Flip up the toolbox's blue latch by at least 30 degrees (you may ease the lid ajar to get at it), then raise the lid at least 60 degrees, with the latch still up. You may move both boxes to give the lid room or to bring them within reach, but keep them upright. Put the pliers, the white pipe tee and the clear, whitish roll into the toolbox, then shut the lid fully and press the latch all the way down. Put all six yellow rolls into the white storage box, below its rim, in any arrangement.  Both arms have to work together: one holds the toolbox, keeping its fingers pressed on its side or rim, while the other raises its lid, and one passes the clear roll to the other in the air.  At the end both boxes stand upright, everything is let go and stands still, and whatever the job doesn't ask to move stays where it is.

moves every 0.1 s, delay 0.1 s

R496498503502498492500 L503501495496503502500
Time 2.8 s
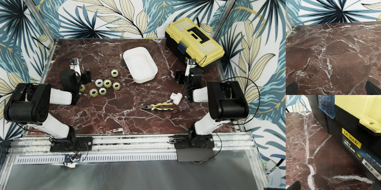C562 R564690393501544590600503498090 L412686391488535593599510509090

R493496505503495485500 L506503491492507505500
R490494507504493478500 L508503487489510507500
R490492508505493475500 L510502485487513508500
R491489509506494473500 L511504484486514508500
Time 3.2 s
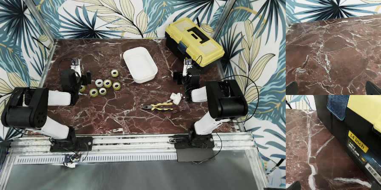C562 R561690394501542591600491503090 L414686388491541591599514503090

R492487510507494472500 L511505485485514508500
R493486512508495471500 L511505485485514508500
R494485514508496471500 L510505485485515507500
R494483517508497471500 L510505484485515507500
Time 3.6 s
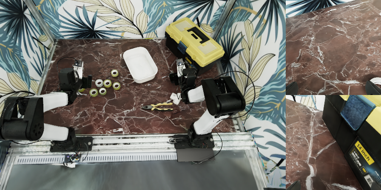C562 R557689395503537593593465511090 L417688383500552585597520488090

R495480519508498471500 L510504484485516506500
R496479520508499471480 L512503483486516505473
R496481520507500471480 L512503483486516505474
R498483521506502471489 L512502482487517504486
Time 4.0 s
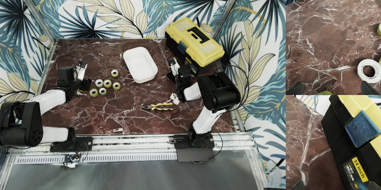C562 R554686400508530595579440512076 L420690379508564576593522471072

R498483522505503470500 L512502481487517503500
R500483523505504470500 L512500480487517502500
R501483523504504471500 L513499480487518501500
R502484523503506471500 L513499480488518500500
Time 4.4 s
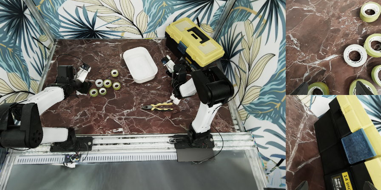C562 R553683406516522596560420509070 L423692374517574565587520455065

R503484523502507471500 L514499479488518499500
R503485522501507473500 L513503479488518498500
R505487520500507475500 L512503482488516498500
R505490516500507479500 L510504485490514497500
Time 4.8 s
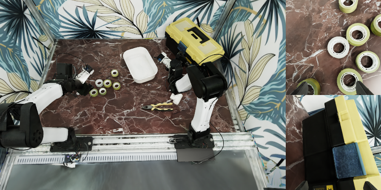C562 R553679413525515596536407505070 L426692369526581553579514440065

R504492513499507483500 L509503488491512497500
R503494511499506486500 L508502490493510497500
R503494510499505488500 L507501493494508497500
R503496510499505490500 L507501494495508497500
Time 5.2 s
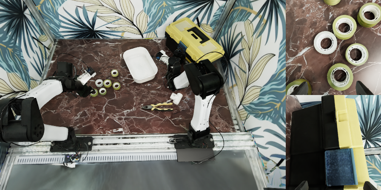C562 R554677417532510594520402504070 L428695366532584543572508431065

R503497510499505490500 L506500495495507496500
R503497510499504491500 L505500496496506496500
R502498507500503494500 L504498497497505497500
R501498504501502497500 L504496498498504497500
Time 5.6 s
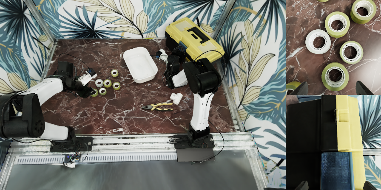C562 R555677420536509593511401505070 L429696365535586538569504427065

R501499503 L503495499499503498500
R500498503 L503494500499502498500
R500499503 L502495499
R500499503 L502496500
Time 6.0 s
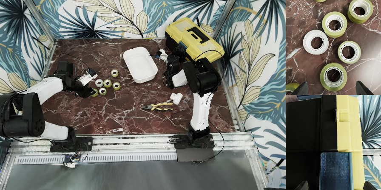C562 R555676420537508593509401505070 L430696365537585537567503426065

R500499502 L501498499
hold
hold
hold
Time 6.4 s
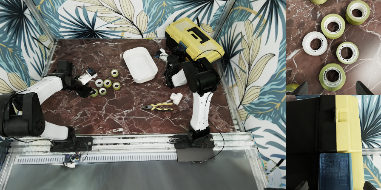C562 R555676421538507592509401504070 L430695365538585536567501425065

hold
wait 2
R502501504 L501510502
R504502508 L502517502
R506502510 L502522503
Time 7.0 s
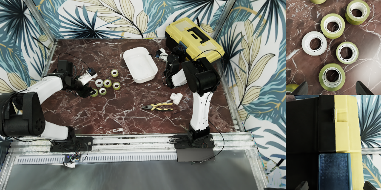C562 R555676421538507592510401503070 L430696365538585535566501425065

R506503509 L502522501
R506502506 L502518500
R506503507 L502515501
R505503507498498499500 L502513500
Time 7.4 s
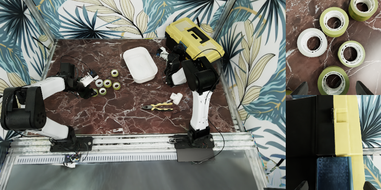C562 R556676424539506592510401502070 L430701366538585535566501425065

R506505508498498499500 L501514499
R507505508497498499500 L501514497
R506506508497498499500 L501514497
R505506507497498499500 L501513497
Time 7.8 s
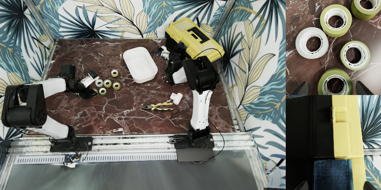C562 R558676426538505592510400502070 L430704366539585536566501425065

R503506505497498499500 L501510497
R501507503497498499500 L501508496
R501506502497499500500 L500506496
R501505501 L500506495
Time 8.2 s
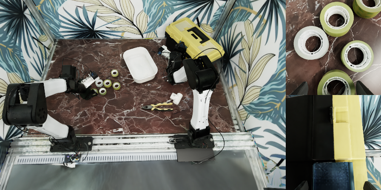C562 R558676427538506592509400502070 L430705367539585536566502425065

R501505501 L501506495
R501505501 L501506495
R501504501 L500505496
R502502501 L500503498
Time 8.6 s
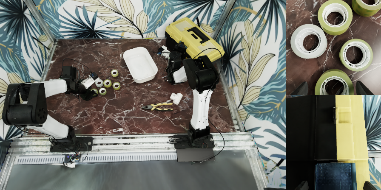C562 R558677427537507592509400504070 L431706366539585536567501425065

hold
hold
hold
hold
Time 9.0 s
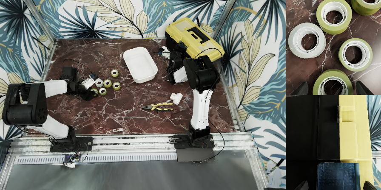C562 R559678427537508592509401505070 L431707366538585536567502426065

hold
hold
R499499500501500500476 L500500499500500500470
R500499500501500500476 L500500500500500500470
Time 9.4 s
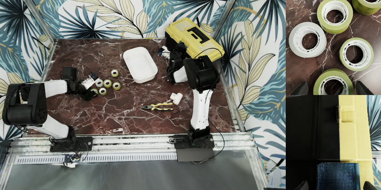C562 R559677428537508593509401505065 L431707366538585536567502426057

R500500499500500500487 L500500500500500500485
R499501499499500499490 L500500499500500500489
R499502499499500499490 L500500499500500500489
R500502499499500499490 L500500499500500500489
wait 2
R500499499 L501485500
R500497499 L501470500500499500490
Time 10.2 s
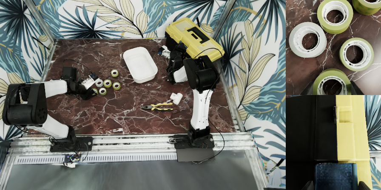C562 R559677428537507593509401504056 L431707366538585536567502426047

R500495499 L501456502
R500492499 L505447511502498500490
R501490499 L509448514
R501488499 L512455512499498500490
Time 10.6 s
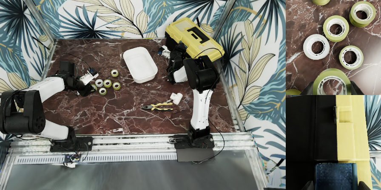C562 R559677428537507593509401504056 L432696367537585538567503426047

R500487499499502500490 L518465515
R499487500500504500490 L523471520499499500490
R498487500500506500490 L527477525499500500490
R497486500500508499490 L528484529499500500490
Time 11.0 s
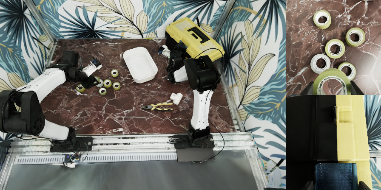C562 R559676428538508592511401505056 L439685373538584538566504425047

R498485500500510499490 L529488530
R499485499500510499490 L531489531500500500490
R501486500501511498490 L533489532
R502487500501511498490 L533489533501500500490
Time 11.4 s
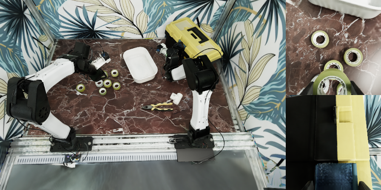C562 R557675428542510590513401505056 L449683382539585535564502424047

R504488501501512497490 L534489532
R505488501501513497490 L534490531
R507488501501514497490 L534490531
R508488501501514497490 L534491531
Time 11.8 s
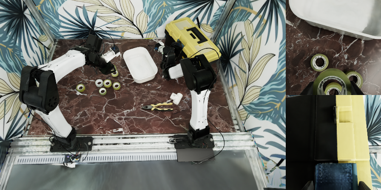C562 R554675429547511587514401505056 L461681391539585535563503422047

R509488501501514497490 L533492531501497499490
R509488500501514497490 L533493530501497499490
R510488500501515497490 L533494530500496499490
R510488500501515497490 L534496531500495500490
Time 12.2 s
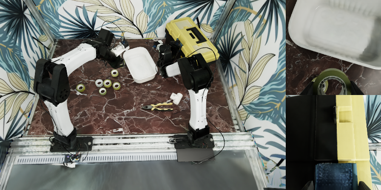C562 R553675431553511584514401504056 L472680400540585536563503423047

R510488499501516497490 L533499532500495500490
R510487499501515497490 L532502531499494500490
R510491498501515497490 L528509531499493500490
R510494497501514497490 L525515531499492500490
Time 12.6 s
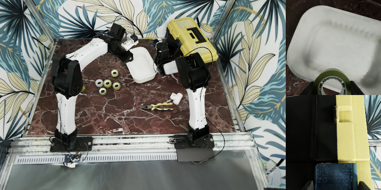C562 R553675433559511580514401503056 L484681410539584537566503425047

R510497496500513497490 L523519530498491500490
R510499496500512498490 L519525529498490500490
R510502496500512498490 L516529527499490500490
R510504495500512498490 L512531523499490500490
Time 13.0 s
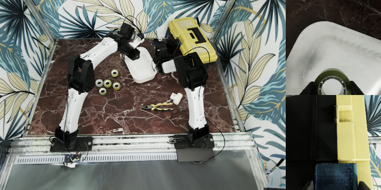C562 R553676434563510577513401502056 L492688420537584539571501430047

R509505494500511499490 L508522518500493500490
R509504493500510499490 L506518515501494500490
R509504493500509499490 L504513513502494499490
R509503492500508499490 L505512514502495499490
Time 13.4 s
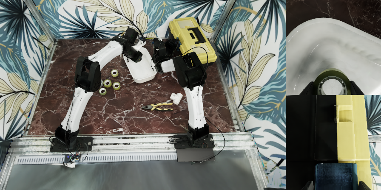C562 R553676434565509575512401502056 L495698423533586538576500434047

R509503492500508499490 L506512514503495499490
R509503492500508499490 L506511514503496499490
R509503492500508499490 L505508512503497499490
R509503492500508499490 L505505513504497498490
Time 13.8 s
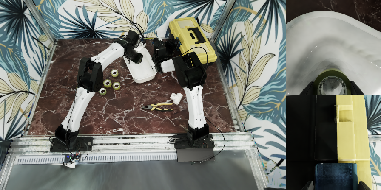C562 R553676434566509575512401502056 L495703424532587538578499437047

R509503493500507500490 L505503513504497498490
R509503493500507500490 L505503513504498498490
R509502493500506500490 L505506512503498499490
R507502495500505500490 L505504511503498499490
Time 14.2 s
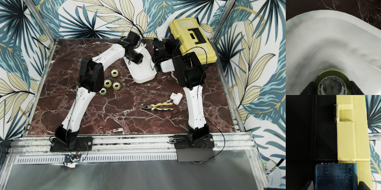C562 R554677434568509572512401501056 L496705425531586539579499439047

R504501498 L504501510503498499490
L503499508503499499490
R500500502 L503499507503499499490
R500500502 L503499507503499499490
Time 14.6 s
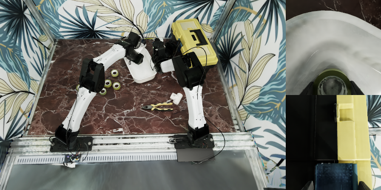C562 R555677432572509569511401501056 L496706426531586540580499440047

R500500502 L503499507503499499490
R500500502 L502499506
R500500502 L501499505
R500500502 L501499504
